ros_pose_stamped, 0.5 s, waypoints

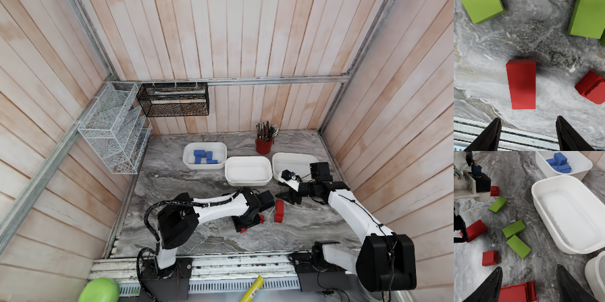R 256 -175 153, 32 75 -58, 92 -40 -1, 59. L 143 -19 63, 0 1 -100, 32 -95 -1, 58. Camera -121 48 897, 63 0 -78, -3 -100 -2
right_pose: {position: {x: 0.2558, y: -0.1753, z: 0.1526}, orientation: {x: -0.743, y: -0.487, z: -0.382, w: 0.255}}
right_gripper: {position: 0.0591}
left_pose: {position: {x: 0.1426, y: -0.0193, z: 0.0632}, orientation: {x: -0.987, y: -0.164, z: -0.001, w: 0.004}}
left_gripper: {position: 0.0585}

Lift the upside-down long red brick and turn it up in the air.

right_pose: {position: {x: 0.2558, y: -0.1753, z: 0.1526}, orientation: {x: -0.742, y: -0.488, z: -0.383, w: 0.255}}
right_gripper: {position: 0.0583}
left_pose: {position: {x: 0.1379, y: -0.0157, z: 0.0685}, orientation: {x: -0.986, y: -0.169, z: -0.003, w: 0.006}}
left_gripper: {position: 0.0578}
